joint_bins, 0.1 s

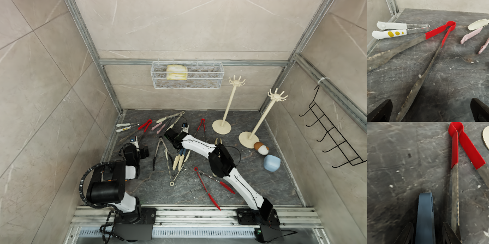R joints 49 154 133 -52 46 54, 457 41 24, 67 -33 -67, -28 -94 19, 37. L joints 7 89 18 41 -3 -1, 361 356 60, 86 15 -49, 18 -98 0, 94. Camera -114 72 885, 64 0 -77, 1 -100 1

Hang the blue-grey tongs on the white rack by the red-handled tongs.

128 128 128 128 128 128 100 128 128 128 128 128 128 255
